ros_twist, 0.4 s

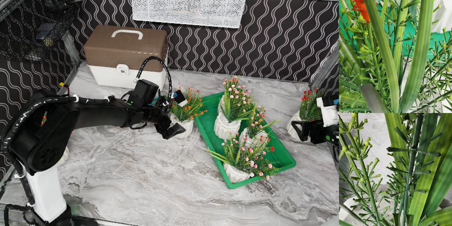R 421 -426 118, 80 30 -52, 35 -94 0, 91. L 394 19 82, 38 -68 -62, -88 -48 -1, 100. Camera -75 -21 720, 61 9 -79, 14 -99 0

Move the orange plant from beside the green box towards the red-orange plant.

right_twist: {linear: {x: -0.001, y: 0.002, z: -0.006}, angular: {x: 0.01, y: 0.01, z: 0.00}}
right_gripper: {position: 0.050}
left_twist: {linear: {x: 0.033, y: -0.055, z: -0.031}, angular: {x: 0.00, y: 0.00, z: 0.00}}
left_gripper: {position: 0.100}
